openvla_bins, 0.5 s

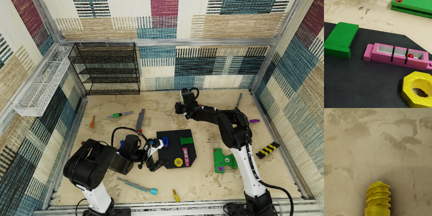R 112 -11 1120, -27 -15 95, 96 -4 26, 51. L 6 223 878, 90 3 44, 28 72 -63, 94. Camera 872, -1 -65 -76

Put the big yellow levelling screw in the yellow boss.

126 128 135 131 140 111 140 128 128 128 128 128 128 255
